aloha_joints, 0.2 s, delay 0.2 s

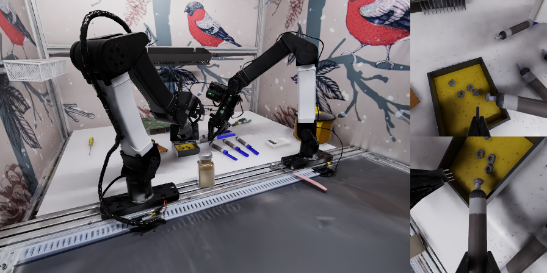R joints 43 99 59 -32 -25 10, 216 -7 68, -8 53 -84, 59 -66 -47, 18. L joints -52 74 22 10 -18 -23, 236 89 69, 68 -35 -65, -39 -92 8, 3. Camera -511 336 390, 85 -37 -37, -40 -92 0
[-0.900, 1.289, 0.379, 0.174, -0.322, -0.397, 0.03, 0.742, 1.723, 1.038, -0.563, -0.444, 0.168, 0.19]

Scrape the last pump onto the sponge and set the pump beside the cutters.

[-0.901, 1.296, 0.392, 0.177, -0.324, -0.399, 0.00, 0.741, 1.716, 1.050, -0.548, -0.456, 0.170, 0.00]
